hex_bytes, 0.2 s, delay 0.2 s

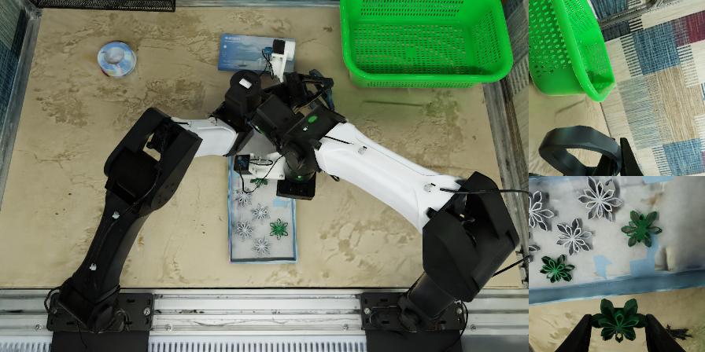R 66 783 244, -5 100 1, 10 -1 100, 46. L 138 748 447, 95 -3 31, 6 -96 -28, 8. Camera 870, 1 95 31, 100 -1 0

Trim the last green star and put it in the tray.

7EA80A9217F280B804889800800800800800800FFF
